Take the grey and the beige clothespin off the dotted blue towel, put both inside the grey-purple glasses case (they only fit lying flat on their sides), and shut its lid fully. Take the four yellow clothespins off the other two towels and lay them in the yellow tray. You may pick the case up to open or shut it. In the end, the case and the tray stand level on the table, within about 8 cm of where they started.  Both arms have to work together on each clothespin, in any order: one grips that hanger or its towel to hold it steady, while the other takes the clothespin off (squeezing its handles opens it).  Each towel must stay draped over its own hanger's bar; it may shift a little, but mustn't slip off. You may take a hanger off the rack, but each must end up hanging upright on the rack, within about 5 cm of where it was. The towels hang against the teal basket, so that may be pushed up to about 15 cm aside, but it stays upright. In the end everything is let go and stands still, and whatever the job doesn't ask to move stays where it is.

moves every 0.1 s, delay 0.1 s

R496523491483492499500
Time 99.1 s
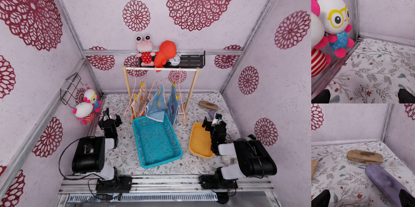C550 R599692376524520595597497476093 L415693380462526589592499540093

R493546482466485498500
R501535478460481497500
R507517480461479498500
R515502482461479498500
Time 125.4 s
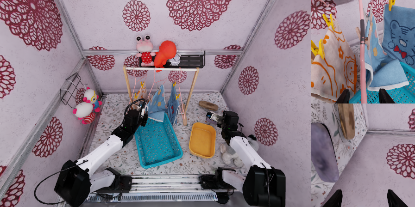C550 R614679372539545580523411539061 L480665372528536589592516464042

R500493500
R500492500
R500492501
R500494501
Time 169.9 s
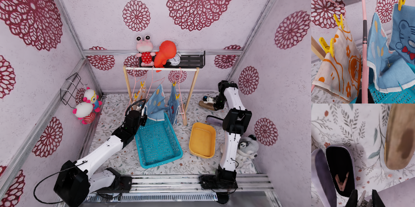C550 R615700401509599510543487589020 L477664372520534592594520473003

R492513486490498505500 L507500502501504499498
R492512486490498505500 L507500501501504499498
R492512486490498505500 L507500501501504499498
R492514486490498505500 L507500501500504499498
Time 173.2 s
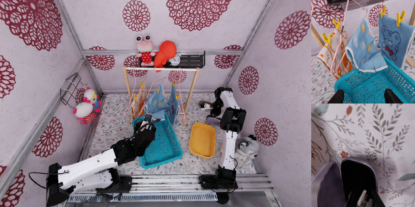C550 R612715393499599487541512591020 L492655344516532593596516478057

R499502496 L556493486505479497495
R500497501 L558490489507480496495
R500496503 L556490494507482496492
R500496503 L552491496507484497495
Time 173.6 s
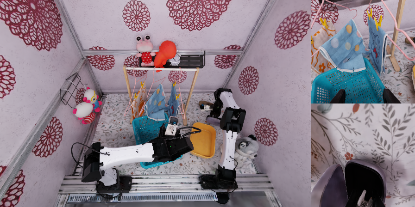C550 R611717392498599484540515590020 L519655340504532595599513492052

R500496503 L539492498506488498495
R501496502 L528493499506491498500
R501496502 L507496498505494502500
R500496502 L497496497505496504500
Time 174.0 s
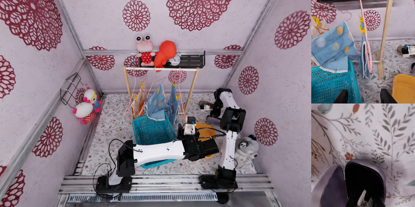C550 R611717392498599484540515590020 L537653341497530595600504502046

R500496502 L491498496504497505500
R500496502 L493499496504498505500
R501496502 L495499497504498505500
R501497502 L497499497504499505500
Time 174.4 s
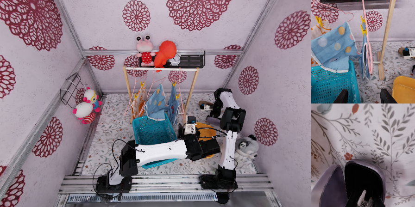C550 R611717392498599485540515590020 L536652341494530595600504504046

R500497501 L498500497504499504500
R500497501 L498500498503500503500
R500497501
R500497500
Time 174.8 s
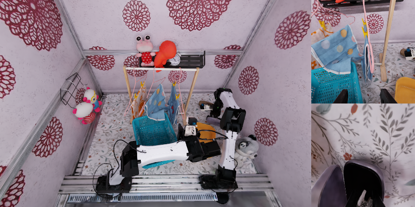C550 R611717392498599485540514590020 L536652340493526596600507505046

L499502501
L500502500
hold
hold
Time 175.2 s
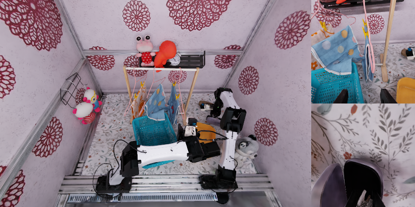C550 R611716392498599486540514590020 L536652340493526596600508506046

hold
hold
hold
hold
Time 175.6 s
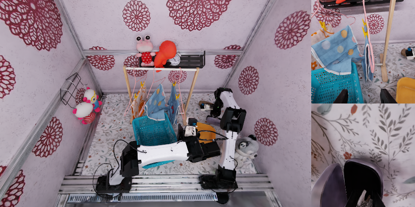C550 R611716392498599486540514590020 L536652340493526596600508505046

R500501499499500500514
hold
hold
R501501500499500500492
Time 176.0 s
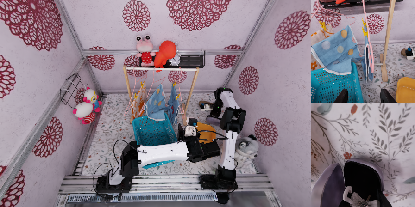C550 R611716392498599486540514590033 L536652340493526596600508505046

hold
hold
R500502501499500500508
R500503500499500500508
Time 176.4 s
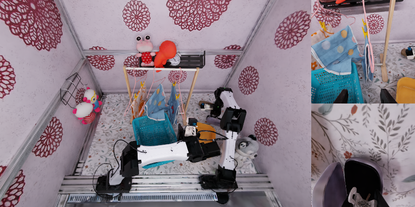C550 R611715393498599486540513591029 L536652340493526596600508505046

R501505500499500500509
R501507499498500500505
R501506499
R500506500
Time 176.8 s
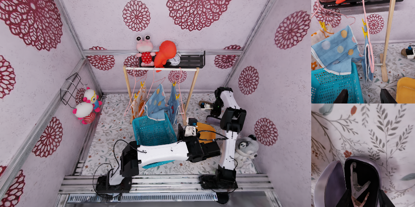C550 R611715393498599487540513591038 L536652340493526596600508505046

R502501503501500499500
R504495506503500498500
R505487509506500497500
R506482513508500496500
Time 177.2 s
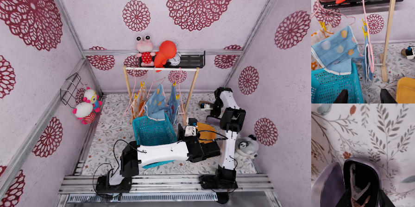C550 R611716393498599486540514590038 L536652340493526596600508505046

R508474513510499494500
R509465513513499493500
R515458508513498491500
R520451503513498490500
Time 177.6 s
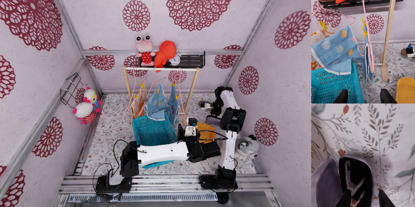C550 R613713395501600490540509591038 L536652340493526596600508505046

R529449494512499489500
R537453486509500489500
R537460485507501490500
R532466489507501491500
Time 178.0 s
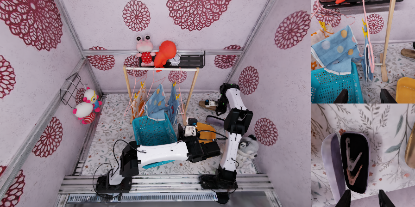C550 R619701392508600498540499592038 L536652340493526596600508505046

R519476494505500493500
R510483497504500495500
R506486501504500496500
R504487501504500497500
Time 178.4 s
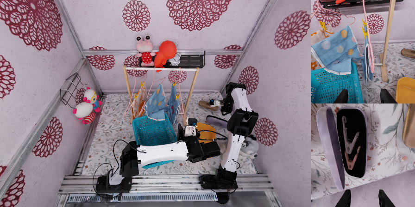C550 R625697390512599499541496591038 L536652340493526596600508505046

R504487501504500497500
R503487501504500497500
R503487501504500497500
R502490501504500498500
R502495501
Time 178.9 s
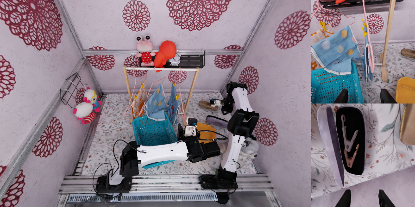C550 R626694390514599502541493591038 L536652340493526596600508505046

hold
R500503502
R500503501
R500503500
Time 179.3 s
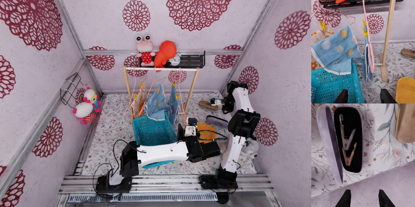C550 R626693390515599504541490591038 L536652340493526596600508505046

R500503500
R499503500
R499503500
R500503500
R500503500
R500503500
R502500510509507499500 L506504507495501500500
R503497520518515499500 L513509514490503500500
R502491518526524499500 L518509525490503497500
R501476517534530498500 L520510536491502496500
R499467513539533499500 L517515539494502498500
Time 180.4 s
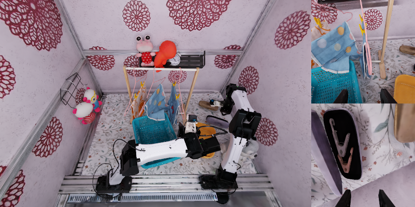C550 R626698390517598510552483584038 L537652344495533594600507503046

R498464514543535501500 L516519538496502499500
R497468515544535504500 L513525536498502501500
R496471516545535506500 L509529535498502503500
R497472516546534509500 L506528532499501503500
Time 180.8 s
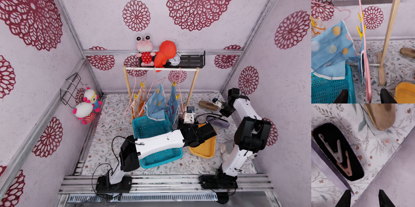C550 R624693386524590536576460550038 L537656356494537593600506504046

R499470516547534511500 L504523528499500502500
R500467516549532513500 L506516518
R500464517551531514500 L507513511
R500464516552528516500 L508514507
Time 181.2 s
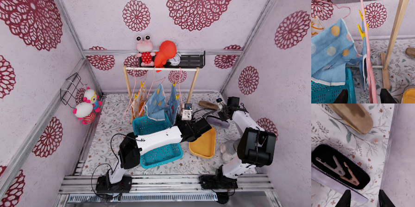C550 R622693384529579554589457515038 L536658362493537593600507504046

R501463516553526518500 L508514505
R502469512551524519500 L507514505
R503474507548521519500 L506514505
R502478506543517516500 L506513505
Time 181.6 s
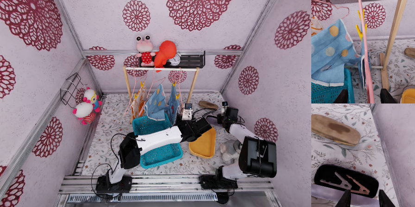C550 R621695381534561571594473478038 L537659362494537593600507504046

R502477506538514514500 L503511504
R502477510532511509500 L501506503
R501481511526508506500
R501494509518505504500
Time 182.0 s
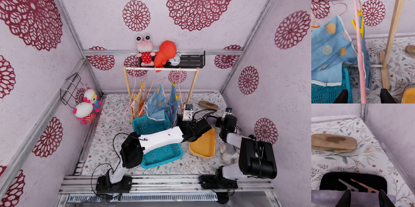C550 R621698379538547580592492461038 L538662363494538592600508503046

R501505506511504503500
R502499506509503502500
R502490507509502501500
R502483508510502500500
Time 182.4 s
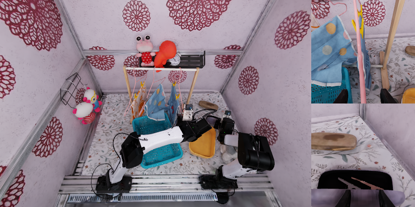C550 R621703379538546580591496459038 L538662363494538592600508503046

R502483507509502500500
R501485506508501500500
R501487506507501500500
R501488505506501500500
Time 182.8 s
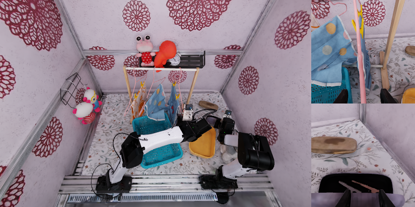C550 R621702380539543581591497458038 L538662363494538592600508503046

R501492503505501500500
R500495502503501500500
R500498501
hold
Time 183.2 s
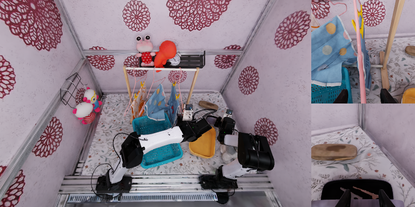C550 R621699381540539583590499457038 L538662363494538592600508503046

R500502499
R500502499
R500502499
R500502499
R500502499
R500502499
R500502499
R500502499
R502504504500499500500
R503506510501499500500
R505511514
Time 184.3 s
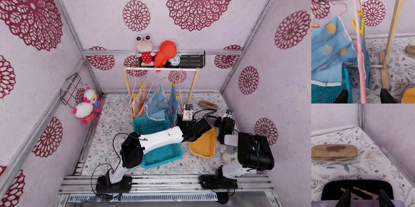C550 R621700381540539583590499457038 L538662363494538592600508503046

R505509518502499499500
R508500524504499499500
R509502524
R510503523
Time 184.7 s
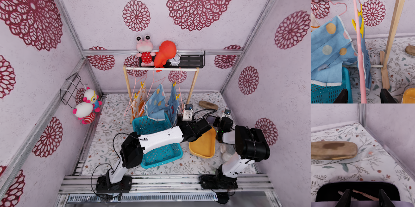C550 R622705385540539583590499457038 L538662363494538592600508503046

R510503522501498499500
R510505521501498499500
R509507521
R507510518
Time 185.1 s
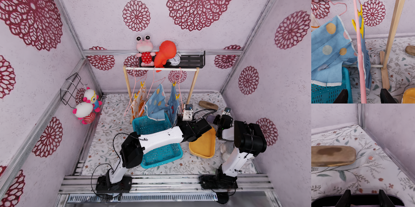C550 R625707391541539583590500456038 L538662363494538592600508503046

R506512515
R504511512
R504508511502498499500
R503505509502498499500
